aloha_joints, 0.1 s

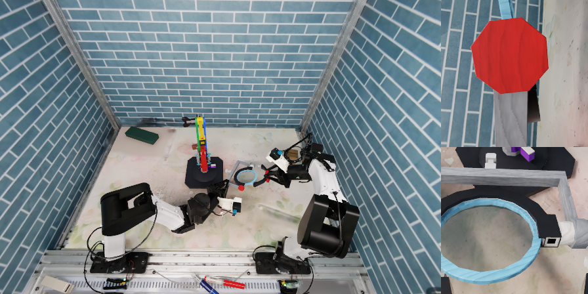R joints -19 83 63 -64 -53 -79, 290 -263 187, 33 73 -59, 90 -44 -3, 25. L joints -66 111 42 63 -30 78, 271 -96 140, 81 -58 -9, -16 -7 -98, 12. Camera -151 -63 861, 65 -1 -76, 0 -100 1
[-1.147, 1.938, 0.728, 1.106, -0.528, 1.366, 0.13, -0.340, 1.441, 1.106, -1.109, -0.930, -1.378, 0.27]

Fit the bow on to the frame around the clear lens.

[-1.147, 1.938, 0.728, 1.106, -0.528, 1.366, 0.00, -0.334, 1.425, 1.073, -1.152, -0.970, -1.358, 0.14]
